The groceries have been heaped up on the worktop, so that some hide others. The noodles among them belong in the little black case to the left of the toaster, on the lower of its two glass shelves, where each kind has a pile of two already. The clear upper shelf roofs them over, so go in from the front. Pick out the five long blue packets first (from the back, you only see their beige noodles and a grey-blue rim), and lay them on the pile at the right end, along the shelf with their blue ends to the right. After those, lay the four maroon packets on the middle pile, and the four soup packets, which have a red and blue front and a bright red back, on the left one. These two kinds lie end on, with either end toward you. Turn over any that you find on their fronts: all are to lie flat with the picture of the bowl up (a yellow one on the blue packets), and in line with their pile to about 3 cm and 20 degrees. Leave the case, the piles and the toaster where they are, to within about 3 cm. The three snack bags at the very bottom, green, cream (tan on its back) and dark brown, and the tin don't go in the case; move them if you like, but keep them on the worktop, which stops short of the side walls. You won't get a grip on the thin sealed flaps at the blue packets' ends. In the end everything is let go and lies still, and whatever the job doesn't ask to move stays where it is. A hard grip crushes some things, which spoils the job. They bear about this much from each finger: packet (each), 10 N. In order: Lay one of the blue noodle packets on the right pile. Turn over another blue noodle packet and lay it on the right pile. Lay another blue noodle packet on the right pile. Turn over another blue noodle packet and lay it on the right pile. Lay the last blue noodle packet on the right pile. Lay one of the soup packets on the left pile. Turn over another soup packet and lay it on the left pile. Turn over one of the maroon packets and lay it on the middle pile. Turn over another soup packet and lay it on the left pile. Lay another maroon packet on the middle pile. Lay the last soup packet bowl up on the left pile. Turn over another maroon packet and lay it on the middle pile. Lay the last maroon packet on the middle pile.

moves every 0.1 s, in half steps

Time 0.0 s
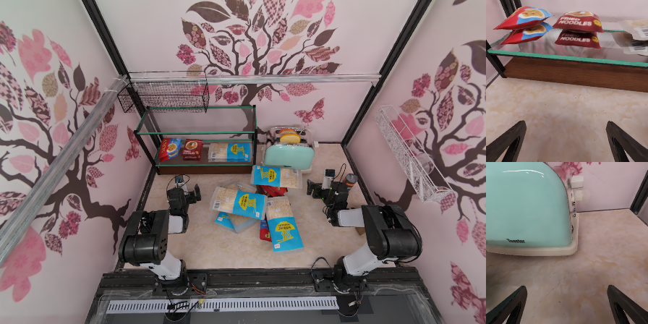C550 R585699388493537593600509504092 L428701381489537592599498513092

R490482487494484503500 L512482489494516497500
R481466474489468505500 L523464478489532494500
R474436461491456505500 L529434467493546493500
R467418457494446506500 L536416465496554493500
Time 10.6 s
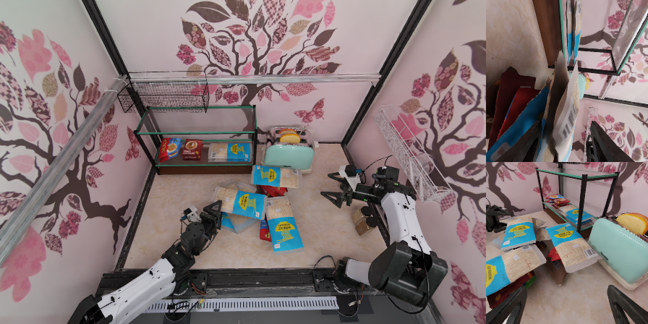C550 R575658356419533549552500586092 L473681345538519591503402519055

hold
L499482499500500500467
L499464499500500500467
L499468499500500500483
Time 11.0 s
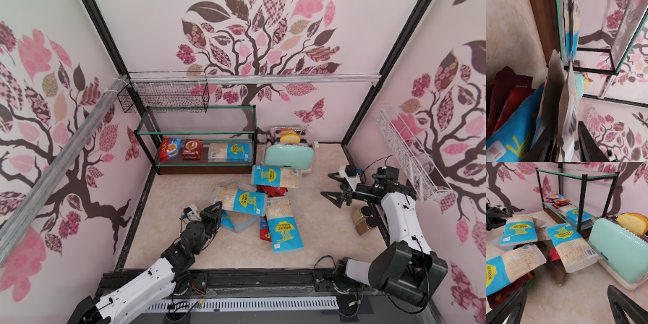C550 R575658356419533549552500586092 L474679345538519591503402519026

L497486497
L497498497
L499494499
L494476500493500504500
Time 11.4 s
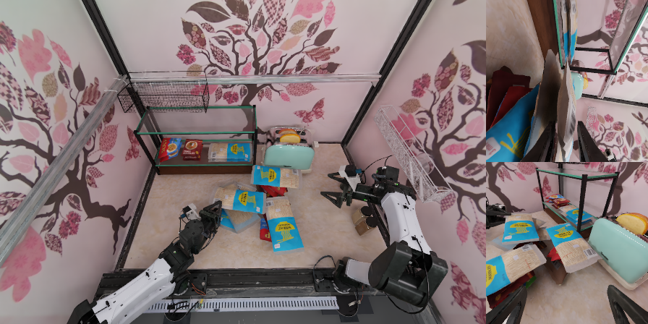C550 R575658356419533549552500586092 L473677345538520591504402519025

L489460503484500510500
L484430538491498503500
L479416570502498493500
L474448583503496492500
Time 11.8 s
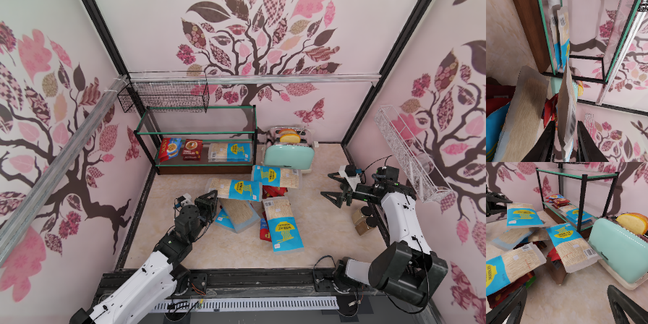C550 R575658356419533549552500586092 L468667353532524592504403524025

L477470580503496494500
L480470572507496493500
L493454548513500493500
L492450555516496493500
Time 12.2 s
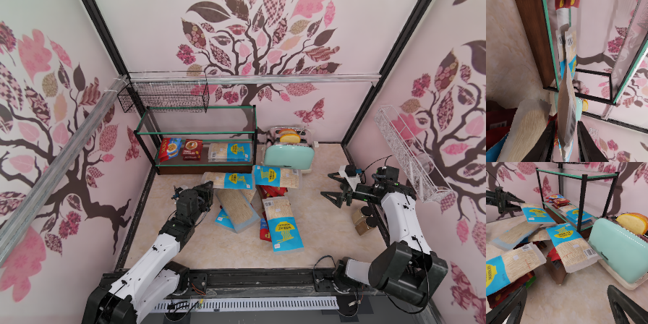C550 R575658356419533549552500586092 L464670364527530592504405530025

L492458561514494495500
L486472569510490496500
L486474558511492497500
L493470548513494496500
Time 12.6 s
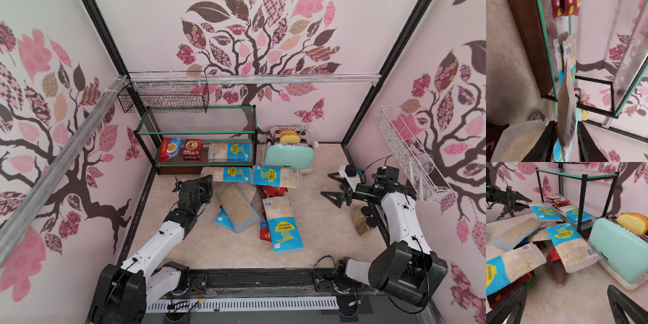C550 R575658356419533549552500586092 L461671373522532592504405532025

L502466542513496496500
L505468540513498496500
L505470534511498495500
L502472528511498495500
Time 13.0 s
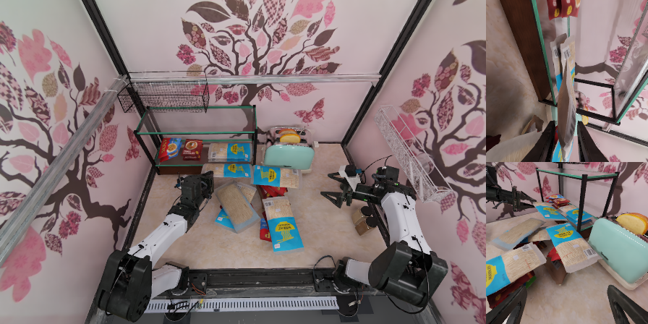C550 R575658356419533549552500586092 L462672378522533592504406533025

L502472526510496496500
L501472524510496496500
L499472525510496496500
L501474524510496496500
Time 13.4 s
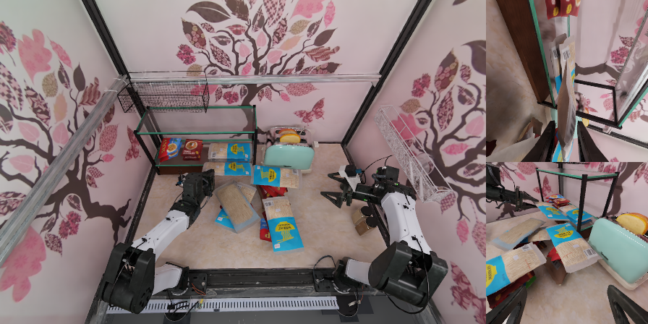C550 R575658356419533549552500586092 L463672381521533592504406533025

L498474518510496496500
L497472514511496495500
L496470510513496496500
L496470510513496496500
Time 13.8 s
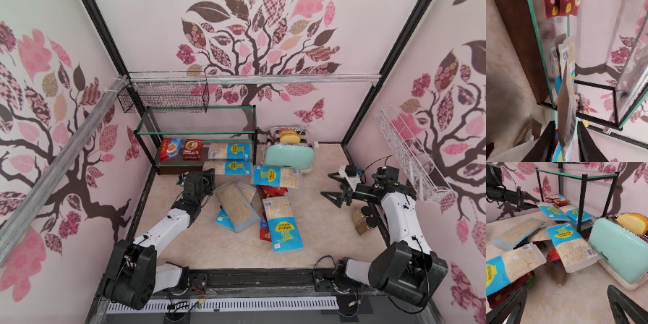C550 R575658356419533549552500586092 L463672382521533592504406533025

L497472508510496496500
L496474507510496496500
L496478507509496497500
L497480506507498496500
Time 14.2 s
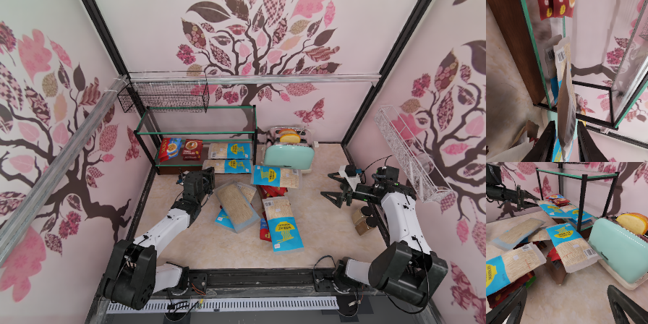C550 R575658356419533549552500586092 L463670383521530593503405530025

L498486504
L499492501
hold
hold
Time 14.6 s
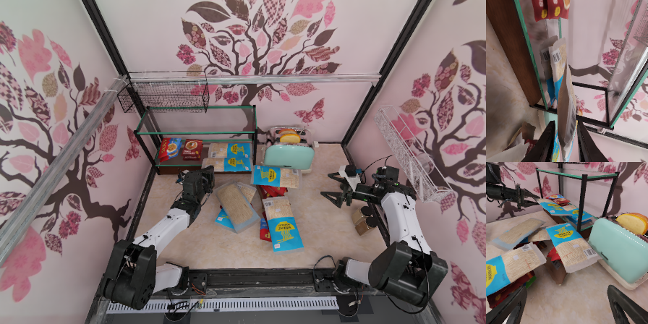C550 R575658356419533549552500586092 L462669383520528594502404528025

hold
hold
L505504528500504500500
L509508558501506499500
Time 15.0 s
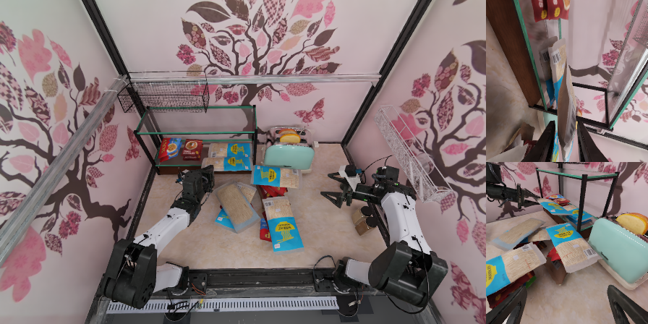C550 R575658356419533549552500586092 L462669385520528594501404528025

L512512582504508499500
L516512565504510499500
L514508564503510500500
L511500570503508500500
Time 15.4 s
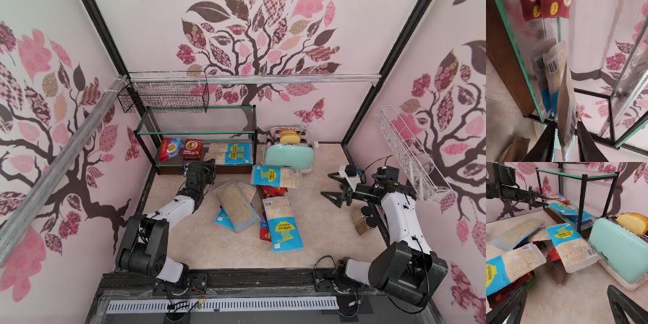C550 R575658356419533549552500586092 L462672397521528594500404529025

L507498568504506502500
L506504569503506500500
L507510568500508500500
L507510571500508500500
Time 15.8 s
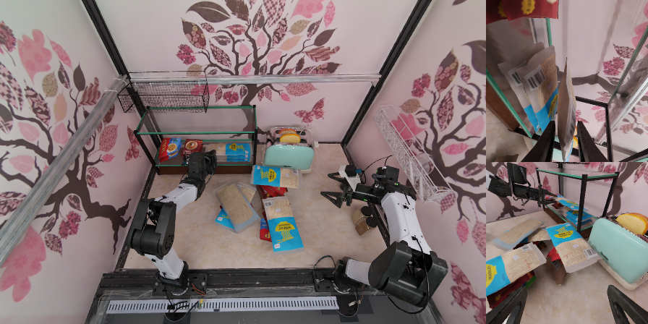C550 R575658356419533549552500586092 L462671410522526594499404527025

L507510545499508501500
L509516536499508501500
L509522530497510503500
L509526536497510503500
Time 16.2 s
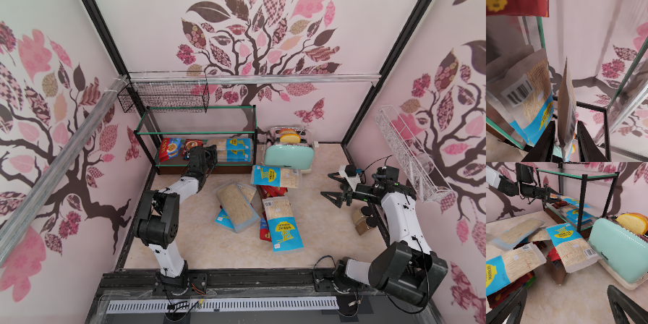C550 R575658356419533549552500586092 L462670417524525594498403526025

L506530530496510504500
L507526524498508504500
L508520517498508504500
L507518516498506504500
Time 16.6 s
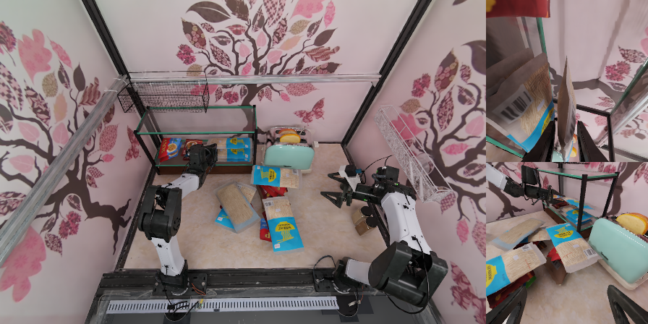C550 R575658356419533549552500586092 L462672421526525593499404527025

L504518516498504504500
L501520516500504506500
L500522517500504506500
L501522513497504506500
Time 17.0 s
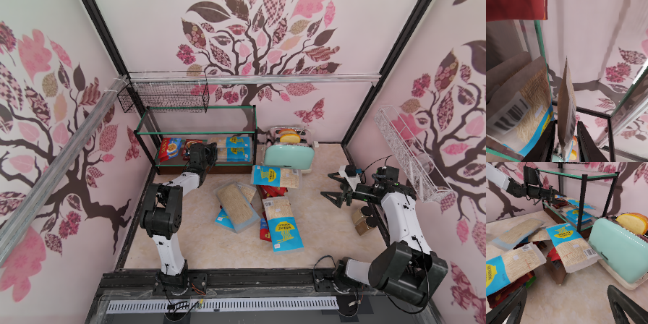C550 R575658356419533549552500586092 L461673423525525593499403526025

L503518509498504504500
L506514503498504504500
L507516502498504504500
L506518500498504504500
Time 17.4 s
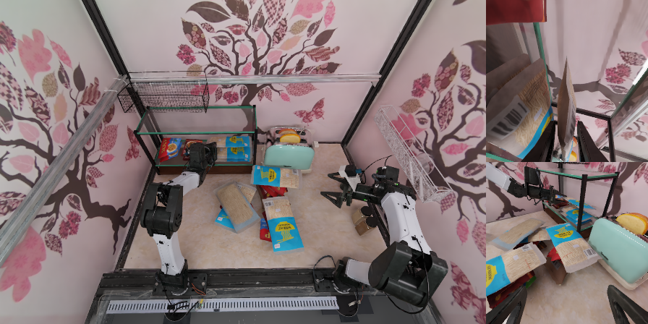C550 R575658356419533549552500586092 L461673424525525594499403526025

L506518500498504504500
L506516500497504503500
L506512500
L504508499
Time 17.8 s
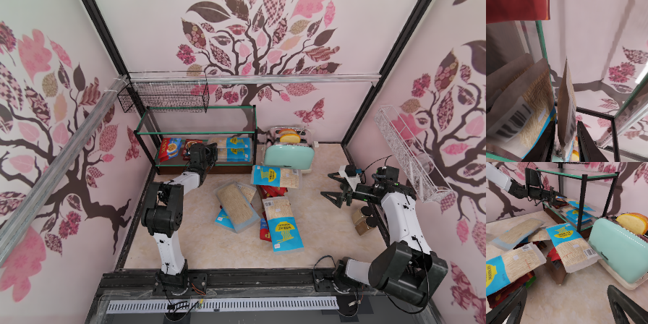C550 R575658356419533549552500586092 L462675424526526593501404526025

L501504499
hold
hold
L500512500499500501516
